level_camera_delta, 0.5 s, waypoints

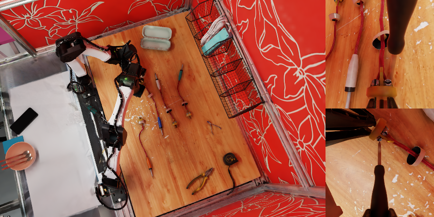R -136 1284 443, 5 99 16, 90 3 -43, 18. L -119 1353 534, 63 60 -50, -77 55 -31, 14. Camera 1400, 1 97 26, 100 -1 0

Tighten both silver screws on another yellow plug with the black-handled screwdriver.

R497495494500500500486 L498500498498500500493
